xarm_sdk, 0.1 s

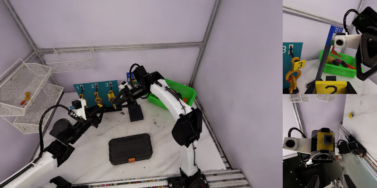R 298 26 327, -28 90 -34, 2 -35 -94, 33. L 297 109 309, 79 -61 9, -61 -74 28, 35. Camera -126 -65 822, 69 -5 -72, -8 -100 -1
right.set_servo_cartesian([297.6, 26.1, 327.0, -109.9, 4.6, 15.5])
right.set_gripper_position(301)
left.set_servo_cartesian([296.5, 109.1, 309.4, 72.8, -73.2, 68.6])
left.set_gripper_position(321)

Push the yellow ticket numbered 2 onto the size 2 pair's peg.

right.set_servo_cartesian([291.8, 27.4, 325.2, -108.7, 6.1, 16.7])
right.set_gripper_position(308)
left.set_servo_cartesian([324.5, 128.6, 294.4, 111.8, -73.0, 42.2])
left.set_gripper_position(0)
